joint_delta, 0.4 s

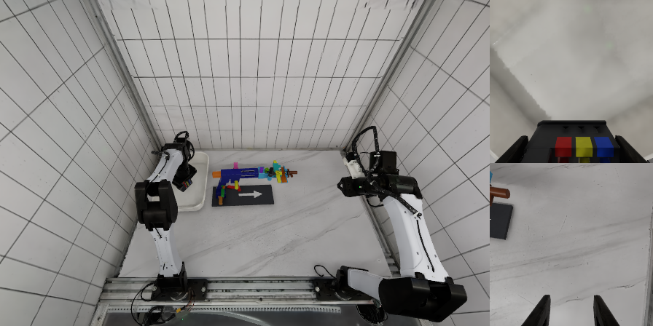R joints -9 70 77 -63 -11 -15, 300 -317 270, 57 11 -82, 17 -98 -1, 35. L joints 2 118 104 -70 -9 -57, 419 345 119, 9 16 -98, 85 -53 -1, 65. Camera -120 61 893, 65 0 -76, 0 -100 0

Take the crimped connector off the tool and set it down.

R500500500500500500501 L478603587470425245459
